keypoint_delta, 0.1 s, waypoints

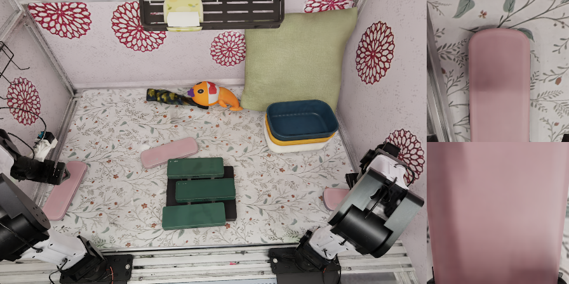R 462 786 322, 21 98 -1, -8 1 -100, 76. L -516 731 390, 4 94 35, 99 1 -15, 92. Camera 838, 0 82 57, 100 0 0

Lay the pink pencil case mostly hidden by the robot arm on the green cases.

R424472492456507458498502544 L498502499510496506501501506
